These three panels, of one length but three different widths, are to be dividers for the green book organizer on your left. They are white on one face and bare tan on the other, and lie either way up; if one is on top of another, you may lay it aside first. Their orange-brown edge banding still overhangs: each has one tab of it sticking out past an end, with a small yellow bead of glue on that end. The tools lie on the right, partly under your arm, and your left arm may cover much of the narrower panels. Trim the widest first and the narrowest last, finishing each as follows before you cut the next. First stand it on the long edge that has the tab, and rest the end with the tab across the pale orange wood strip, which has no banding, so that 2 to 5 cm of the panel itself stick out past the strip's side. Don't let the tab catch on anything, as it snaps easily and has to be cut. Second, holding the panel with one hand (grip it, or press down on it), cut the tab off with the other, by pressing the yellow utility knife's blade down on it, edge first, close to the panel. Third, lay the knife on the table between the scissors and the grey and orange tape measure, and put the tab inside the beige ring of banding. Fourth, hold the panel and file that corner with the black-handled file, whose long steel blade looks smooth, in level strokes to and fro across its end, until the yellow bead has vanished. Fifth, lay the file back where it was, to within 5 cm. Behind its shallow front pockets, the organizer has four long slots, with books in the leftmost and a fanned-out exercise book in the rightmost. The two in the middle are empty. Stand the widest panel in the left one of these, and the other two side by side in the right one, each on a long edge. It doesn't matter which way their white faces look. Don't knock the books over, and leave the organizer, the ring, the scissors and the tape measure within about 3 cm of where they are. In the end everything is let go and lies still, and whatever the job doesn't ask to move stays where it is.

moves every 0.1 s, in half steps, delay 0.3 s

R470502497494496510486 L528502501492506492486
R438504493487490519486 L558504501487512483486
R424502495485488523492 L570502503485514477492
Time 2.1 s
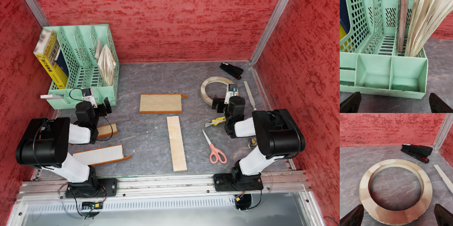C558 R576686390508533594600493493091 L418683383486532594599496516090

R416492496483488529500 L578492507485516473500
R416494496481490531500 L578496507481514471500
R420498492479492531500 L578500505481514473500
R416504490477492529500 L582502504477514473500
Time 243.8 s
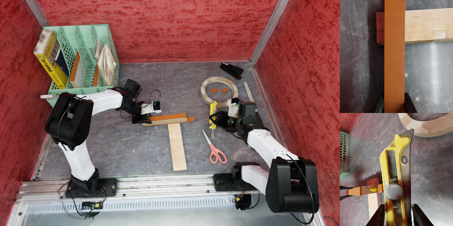C558 R557689361452564560576565492034 L485699364554584502506499400022

R415422576528470553490
R419414577530468549490
R427410573530470543490
R437414559530472537490
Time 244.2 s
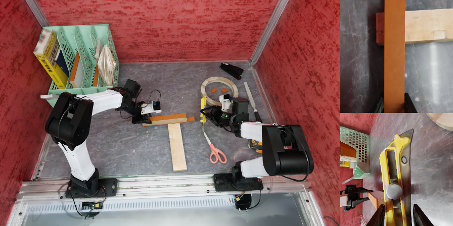C558 R547690369433550555557582496034 L485699364554584502506499400022

R456426538527478527490
R463438530523480523490
R465446526521480519490
R465452528519482517490
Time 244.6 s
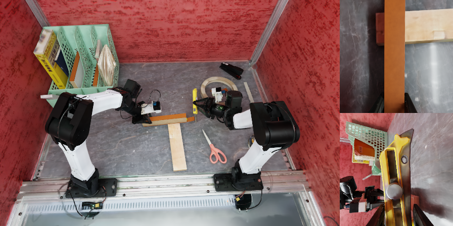C558 R538686379420533549540592503034 L485699364555584502506499400022

R469454523519482515490
R471456519519484513490
R473458519519486513490
R473460521519486513490
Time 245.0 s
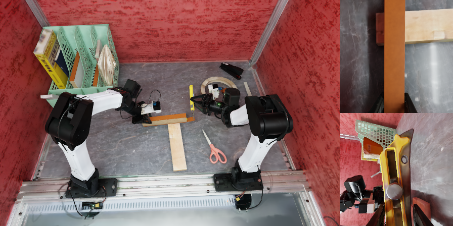C558 R534684382414526545532595506034 L485699364555584502506499400022

R475462519518486511490
R481462515518488509490
R485462511520490507490
R488466507518492505490
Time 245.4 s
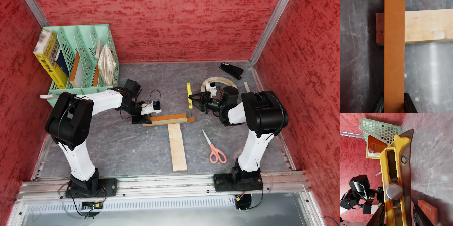C558 R532683384412521542526596507034 L485699364555584502506499400022

R488472507518494503490
R490472508518494501490
R490474508518494501490
R492476508516496501490
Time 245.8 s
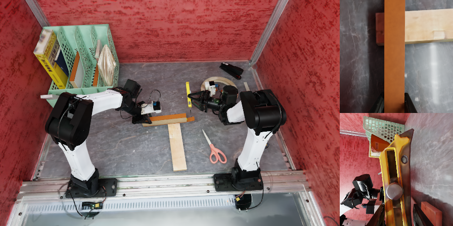C558 R531682384410518540523597508034 L485699364555584502506499400022

R496484506512498501490
R498494502506498500490
hold
hold
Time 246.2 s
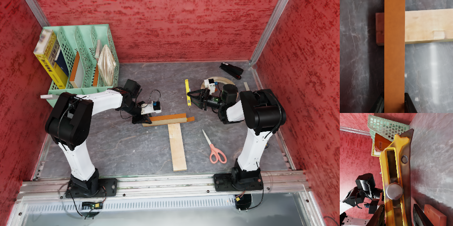C558 R530679385409515539522596514034 L485699364555584502506499400022

hold
hold
R496526502
R494550502500500498490
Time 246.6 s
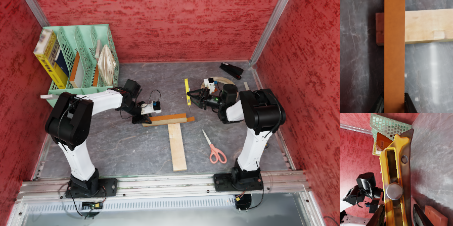C558 R530678385409514539522596516034 L485699364555584502506499400022

R494550500
R496544500
R498530502506502500490
R500524502508502500490
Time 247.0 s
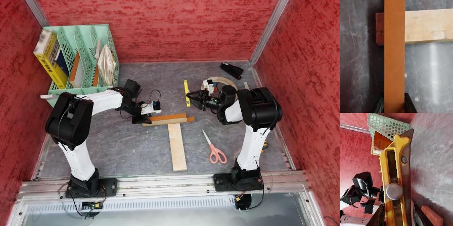C558 R529683385409515538522596515034 L485699364555584502506499400022

R502526502
R502518502
R504512502
R504510502
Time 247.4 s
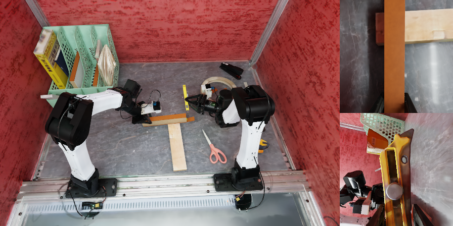C558 R528690385408516537523596515034 L485699364554584502506499400022

R504510502
R506514504
R506516502
R506516502
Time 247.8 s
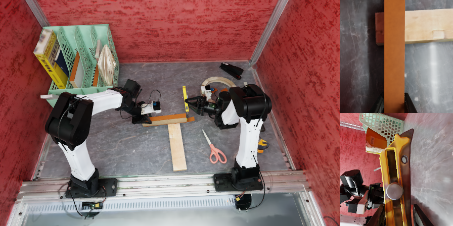C558 R528692385408515537522596517034 L485699364554584502506498400022

R506516502
R506512502
R506506502
R506502502
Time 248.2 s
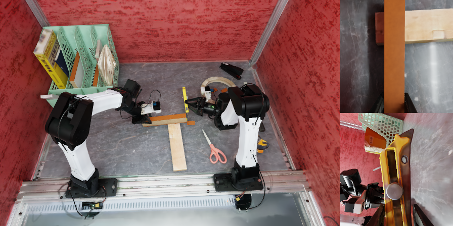C558 R528695385408514537522596518034 L485699364554584502506498400022

R506502502
R504504502
R504504500
R504504500
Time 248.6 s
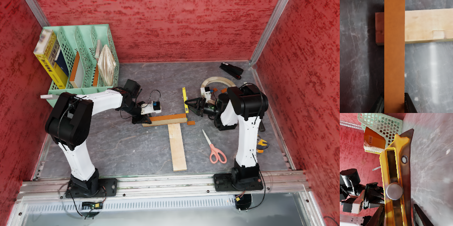C558 R528695385408514537522596518034 L485699364554584502506498400022

R502504500
R502504500
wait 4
R504472498
R506442498
R526406499
R544374502
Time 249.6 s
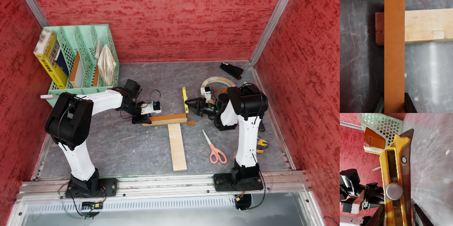C558 R529696385408514537522596518034 L485699364554584502506498400022

R559394487502504492490
R561434469495508484490
R554484444489514473490
R551518430487520467490
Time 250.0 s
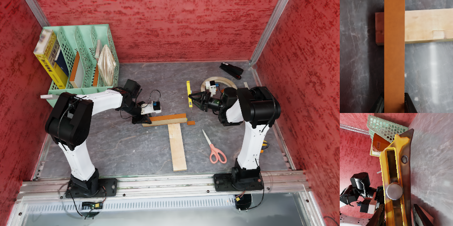C558 R534681387410513541523595520034 L485699364554584502506498400022

R553534426488526461490
R557536430492528458490
R559532435494528454490
R561534435492526452490
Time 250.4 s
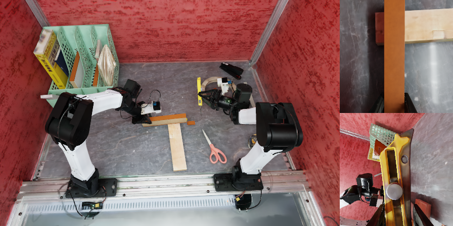C558 R544674380417523550536591519034 L485699364554584502506498400022

R559536433488522449490
R561540431484520447490
R559542427480518447490
R561544423478516447490
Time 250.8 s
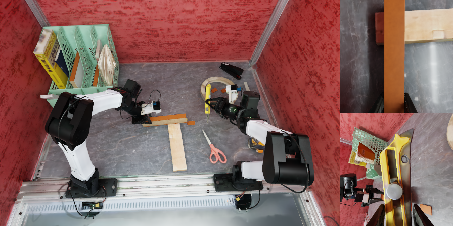C558 R553675371432539563557581513034 L485699364554584502506498400022

R559540423476512447490
R559536425474508447490
R559528427474504447490
R559516431476502447490
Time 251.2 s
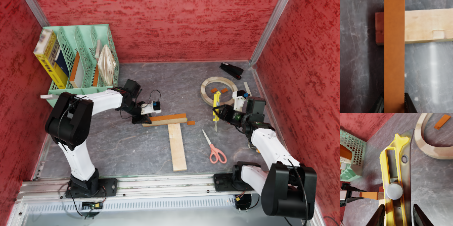C558 R562678362451556567577564503034 L485699364554584502506498400022

R559508431476498447490
R557508428474496447490
R557508428472494449490
R557510428470494449490
